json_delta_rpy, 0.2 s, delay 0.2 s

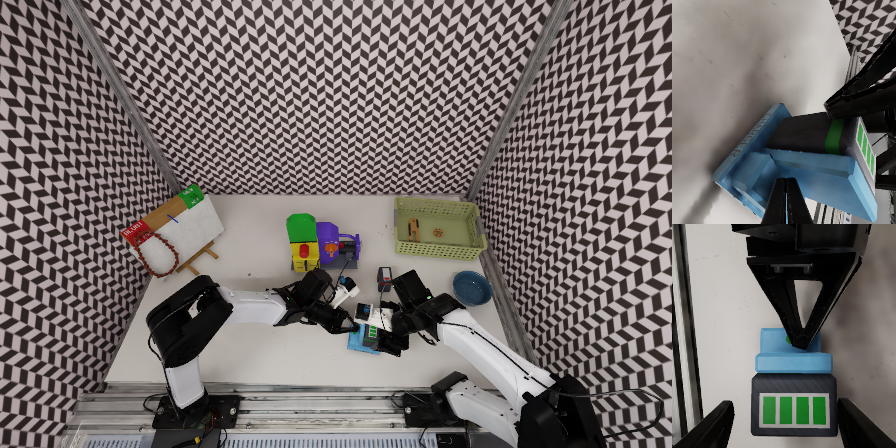R 164 -146 86, 8 51 -86, 98 -18 -1, 75. L 191 -89 54, -16 -81 -56, -58 -39 72, 0. Camera -111 -40 878, 63 0 -78, -1 -100 0

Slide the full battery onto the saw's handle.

{"right": {"position": {"x": -0.2, "y": 0.1, "z": -0.7}, "grip": 0.81}, "left": {"position": {"x": -0.2, "y": -0.6, "z": 0.4}}}
